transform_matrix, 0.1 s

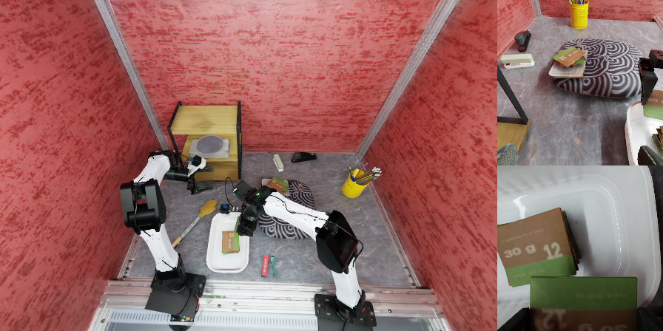R 227 90 99, -2 32 -95, 100 -3 -3, 75. L 362 249 205, 22 -91 -36, -97 -23 -1, 87. Camera -118 13 883, 64 10 -76, 14 -99 -1
right matrix: 0.037 0.999 -0.019 0.227 0.948 -0.029 0.317 0.090 0.316 -0.030 -0.948 0.099; gripper: 0.075
left matrix: 0.075 -0.973 0.217 0.362 -0.353 -0.230 -0.907 0.249 0.933 -0.009 -0.360 0.205; gripper: 0.087

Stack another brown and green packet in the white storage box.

right matrix: -0.110 0.993 -0.051 0.201 0.926 0.121 0.359 0.103 0.362 -0.008 -0.932 0.112; gripper: 0.065
left matrix: 0.073 -0.973 0.218 0.362 -0.352 -0.230 -0.908 0.249 0.933 -0.010 -0.359 0.205
